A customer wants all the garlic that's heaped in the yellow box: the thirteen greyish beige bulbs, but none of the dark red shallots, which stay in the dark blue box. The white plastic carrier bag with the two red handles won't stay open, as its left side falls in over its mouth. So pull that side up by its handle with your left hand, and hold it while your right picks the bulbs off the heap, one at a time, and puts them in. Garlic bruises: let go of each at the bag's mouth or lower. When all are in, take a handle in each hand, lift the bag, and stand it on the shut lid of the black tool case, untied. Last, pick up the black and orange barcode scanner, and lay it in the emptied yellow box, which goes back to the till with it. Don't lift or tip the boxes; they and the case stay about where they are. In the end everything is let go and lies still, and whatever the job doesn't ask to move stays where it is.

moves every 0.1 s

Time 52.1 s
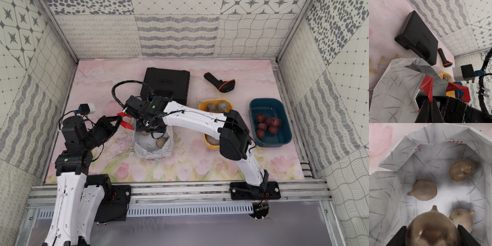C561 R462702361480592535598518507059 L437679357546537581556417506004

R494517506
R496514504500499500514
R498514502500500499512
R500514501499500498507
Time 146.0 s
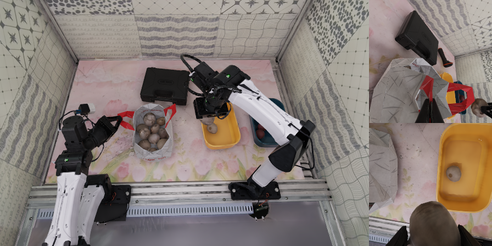C561 R515676358489597520598507520059 L437679357546537581556417506003

R416493485508511509500
R416497487507513508500
R416498487507514507500
R417502490508514508500
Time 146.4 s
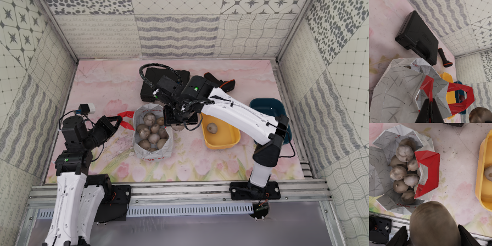C561 R487673350482594528598514516059 L437679357546537581556417506003

R417506494508513507500
R433527514506511504500
R445544533504509501500
R467560550502507499500
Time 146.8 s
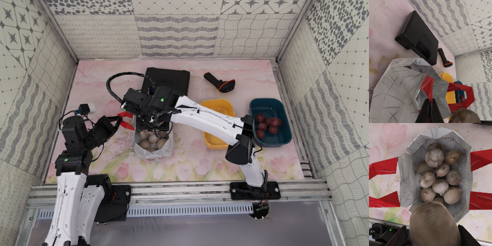C561 R466680351480592532598518510059 L437679357546537581556417506003

R477564562503505500500
R483554557503502502500
R483546545503499502500
R481536529502497502500
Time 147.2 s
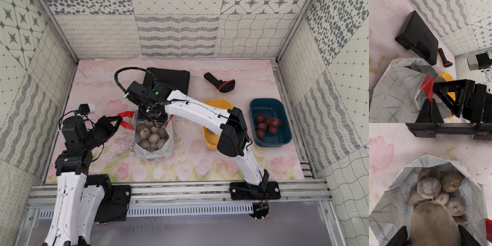C561 R464694369482592536598518503059 L437679357546537581556417506003

R482531517501496501500
R486526509499497500500
R490523507
R492520504498498499514
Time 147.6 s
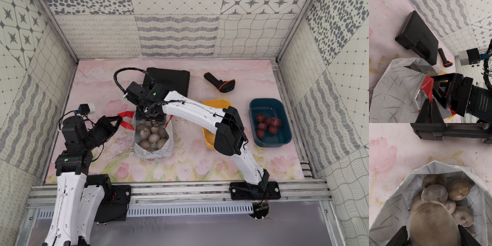C561 R461698372481591536598519506061 L437679357546537581556417506003

R493517503499498500512
R493514502499498500507
R494515501
R497516500
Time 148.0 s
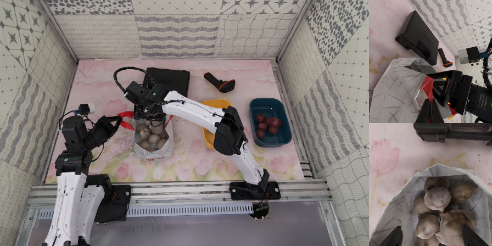C561 R460698372479590537598520507071 L437679357546537581556417506003

R497516499
R500504489
R503489478
R508464460
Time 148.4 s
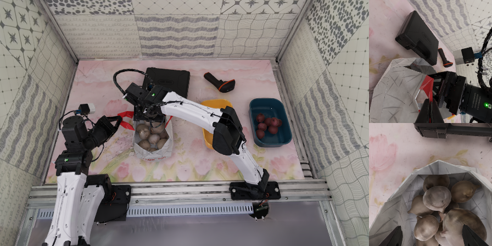C561 R460701371481592535598518507071 L437679357546537581556417506003

R511442443
R522421436
R535406439503503504500
R566421465504502502500
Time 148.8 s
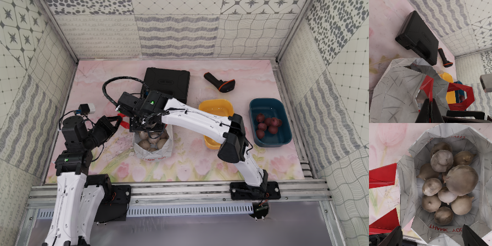C561 R462684351478592532598519512071 L437679357546537581556417506003

R588444488503501500500
R601476509503489495500
R597493522503477494500
R583511525502465494500
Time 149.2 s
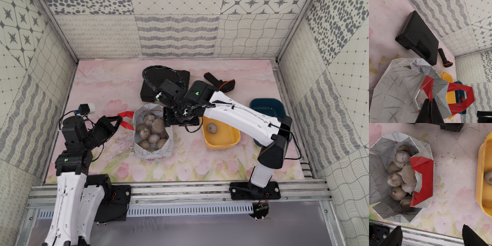C561 R495677355482594530598513518071 L437679357546537581556417506003

R570522523502457495500
R558535520502452496500
R550543520503450497500
R545547521504448498500
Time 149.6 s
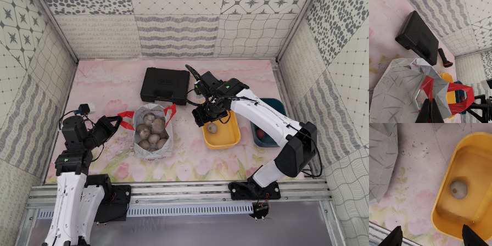C561 R520693364482597518586506550071 L437679357546537581556417506003

R543547523505448498500
R533537520506448499500
R524529517505448498500
R512520511504448497500
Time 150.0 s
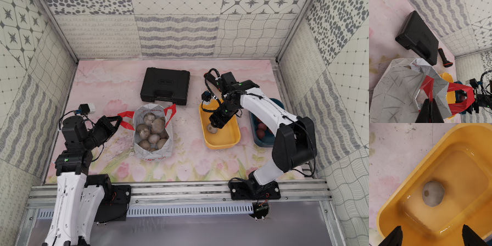C561 R534707371481598510558503582071 L437679357546537581556417506003

R506515505502449496500
R501505500502463498500
R498496499502476501500
R497491498502488502500
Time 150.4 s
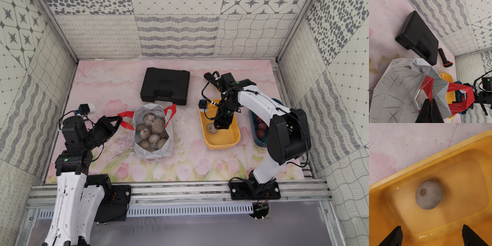C561 R536712372482598505526500597071 L437679357546537581556417506003

R496490498501494503500
R496490497500497503500
R496490497500498503500
R497491497
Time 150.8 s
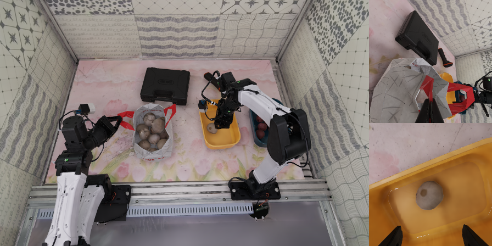C561 R535711372481598505522500598071 L437679357546537581556417506003

R498493497
R499495497
R500496498
R500497500
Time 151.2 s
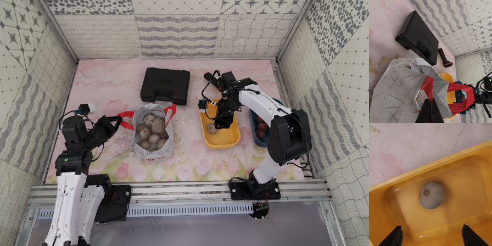C561 R535710371479598504521500598071 L437679357546537581556417506003

R500498501
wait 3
R498512501
R495523502
R493533502
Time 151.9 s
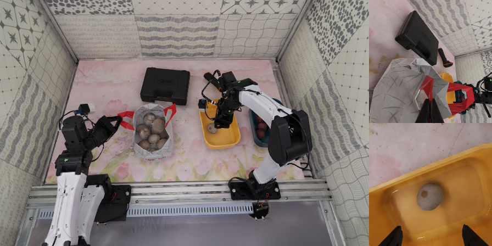C561 R535711372479597506522499598071 L437679357546537581556417506003

R493542500
R491546501
R490547502
R491540503
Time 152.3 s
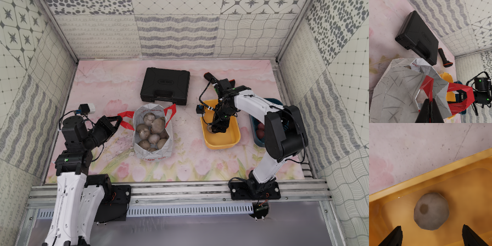C561 R533721372479598505522500598071 L437679357546537581556417506003

R492534502
R494526501
R496522499
R497518497
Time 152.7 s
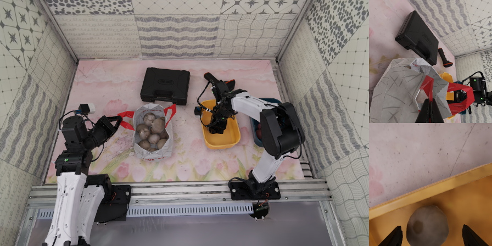C561 R531726374478597507522498597071 L437679357546537581556417506003

R499517496
R499516494497500498495
R500516493497500498495
R500516492497499498491
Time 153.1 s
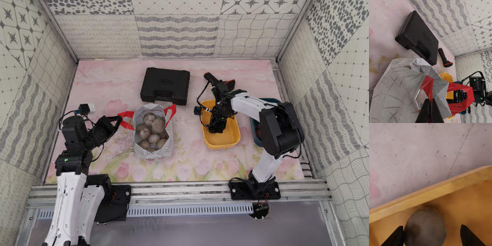C561 R531726374477597508523498597065 L437679357546537581556417506003

R500515492497499498491
R501513493497499498491
R502509497498500498491
R502503500500500499491
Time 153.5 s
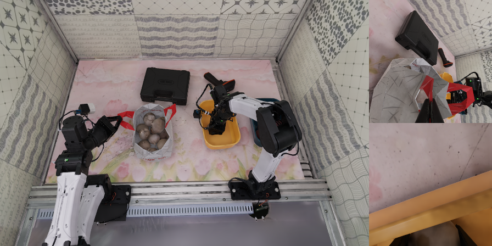C561 R531730372478598504522501598052 L437679357546537581556417506003

R501499501501500499491
R501499501501500499491
R501499501501500499495
R501499501500500499495
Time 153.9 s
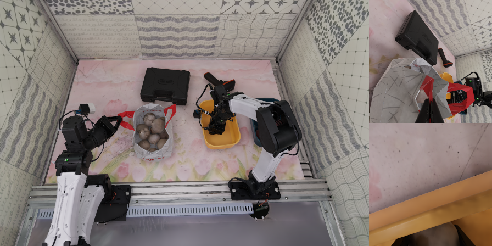C561 R531730372479598504522501598050 L437679357546537581556417506003

R504488500500500500495
R506478499501500500506
R511451498499517499500
R514425498499534500500
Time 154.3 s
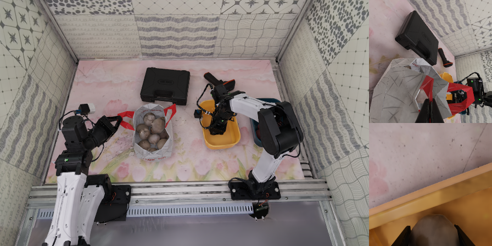C561 R532728370481598502524502597050 L437679357546537581556417506003

R509405498500548501500
R507401491498555501500
R503409481494559500500
R498416473490560499500
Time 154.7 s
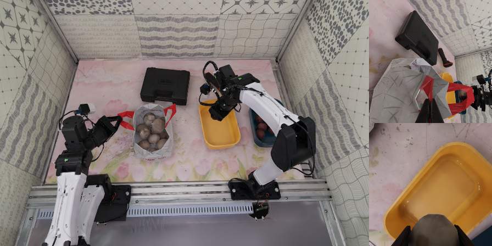C561 R531695373483597517570500571050 L437679357546537581556417506003

R498432473490562499500
R503446476490563499500
R509474482490548498500
R511492488492531497500
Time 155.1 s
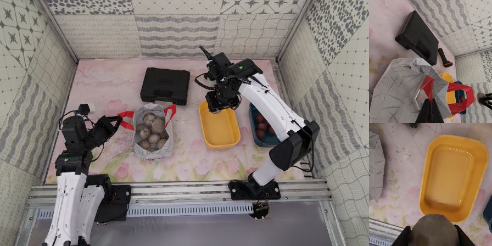C561 R529678368490598517596505529050 L437679357546537581556417506003

R511499492495517497500
R507497496498509498500
R504496499500505499500
R503495500
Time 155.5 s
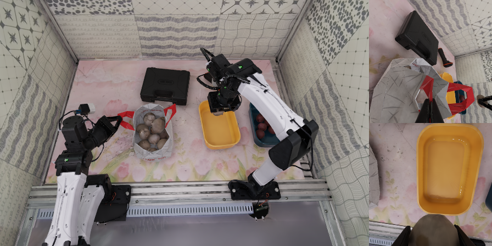C561 R530679366494599514598504518050 L437679357546537581556417506003

R502495501
R500495502
R500497502
hold
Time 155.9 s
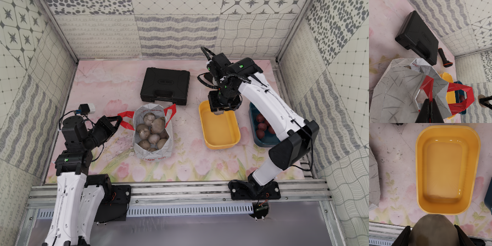C561 R531678367494599515599503517050 L437679357546537581556417506003

hold
hold
R485499496503501500500
R471497492506503501500
R450495486508504502500
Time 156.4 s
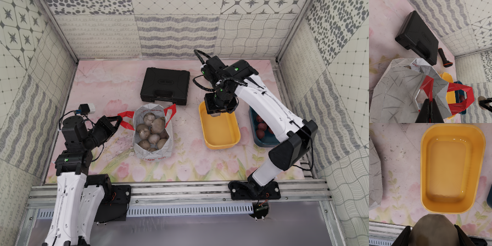C561 R525678363495598517598502519050 L437679357546537581556417506003

R439493485509507503500
R432492486510510503500
R431493488511513503500
R432494488511514503500
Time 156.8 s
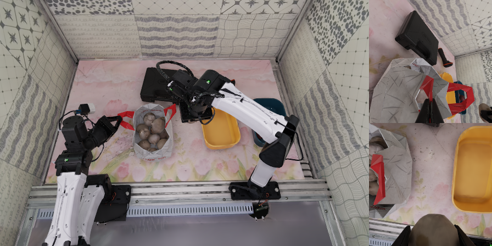C561 R502675356492596526598503518050 L437679357546537581556417506003

R435494488511515502500
R436494488512515505500
R439496487513514506500
R443509491510512504500
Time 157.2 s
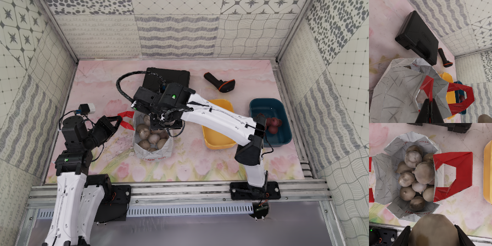C561 R477674348488592537599508511050 L437679357546537581556417506003

R445520497506510502500
R460543511502508497500
R476561520500506492500
R492560522500504493500
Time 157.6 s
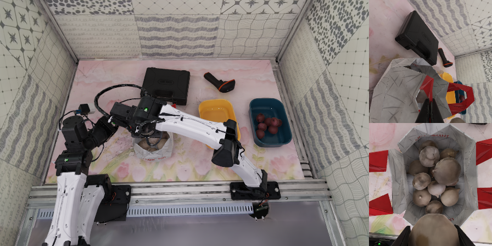C561 R464687348493592538600505507050 L437679357546537581556417506003

R495551523501503497500
R496536521502502501500
R493521518503501503500
R493509513503500504500
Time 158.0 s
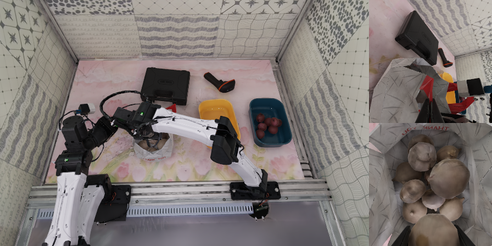C561 R464700352498593537600501504050 L437679357546537581556417506003

R495504510503500503500
R499504507502500501514
R502502505502500500512
R503502505502500500507
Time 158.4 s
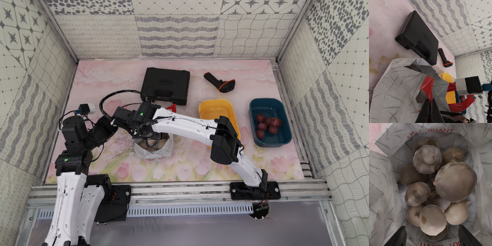C561 R462700354495592538600504504062 L437679357546537581556417506003

R504502504
R505500505
R503496504
R503480499
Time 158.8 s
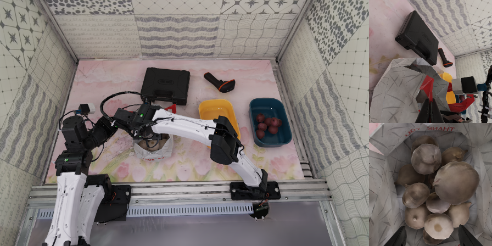C561 R462703354496592539600503504062 L437679357546537581556417506003

R504465493
R505440485503501504500
R506423480505502507500
R524426478510504510500
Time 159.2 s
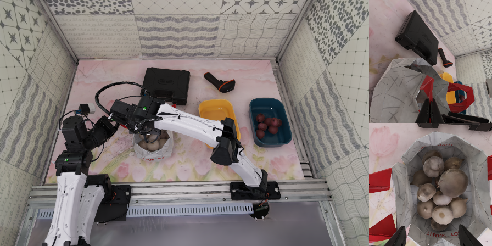C561 R461684352488589544599512504062 L437679357546537581556417506003

R543435480514507512500
R567465496518510515500
R569480514523512524500
R551494523526513530500
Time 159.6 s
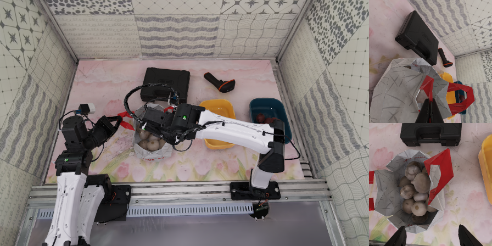C561 R484675347484582555598518502062 L437679357546537581556417506003

R527493527528513534500
R501489525529512536500
R494488520529511535500
R488484514521508527500
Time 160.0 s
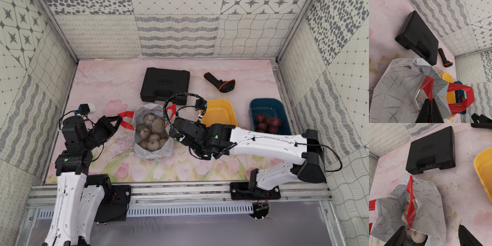C561 R497678354472557577589546499062 L437679357546537581556417506003

R485479509514504520500
R484477507508502514500
R489486503505501508500
R493492501503500505500
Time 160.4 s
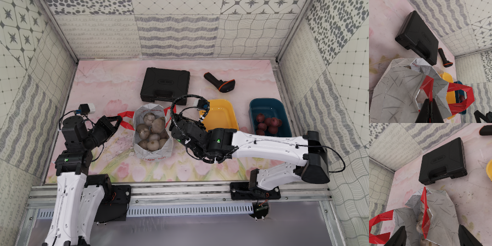C561 R494674356468547582583556500062 L437679357546537581556417506003

R494496499502500503500
R495498499
R497501498
R499502499
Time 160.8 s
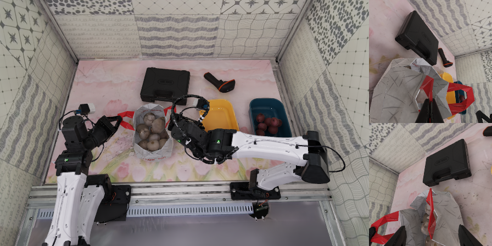C561 R493672356467544583581559501062 L437679357546537581556417506003

R499503499
R500503500
R500503500
R500503500
R500503500
R500503500
R500503500
R500503500
R500502500
hold
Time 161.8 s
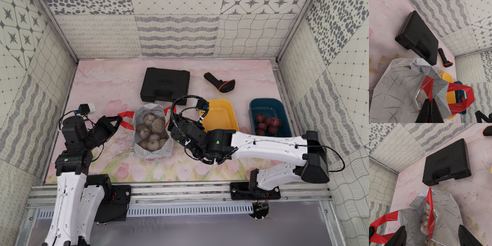C561 R493672356467544583581559501062 L437679357546537581556417506003

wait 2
R496506511
R492511520
R491511520
R488509520499498502495
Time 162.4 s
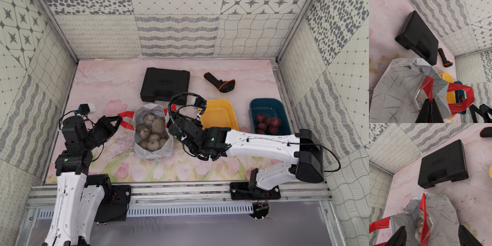C561 R493677361470546584583556499061 L437679357546537581556417506003

R486504516500497504495
R486502516500497505500
R487502515500497504500
R490500511500497504500
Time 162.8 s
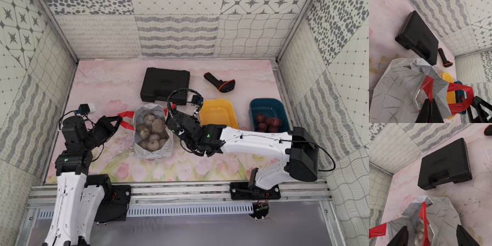C561 R490679365469546584583556499058 L437679357546537581556417506003

R490499509500497504490
R491499508500497504490
R491500509500498503494
R491501509500498503500
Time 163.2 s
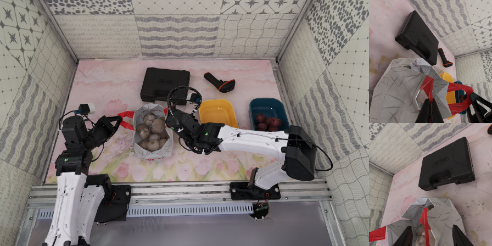C561 R489680367469545583582557500048 L437679357546537581556417506003

R491501509500498503500
R492498507500498504500
R493496505500498504460
R494495503500498504460
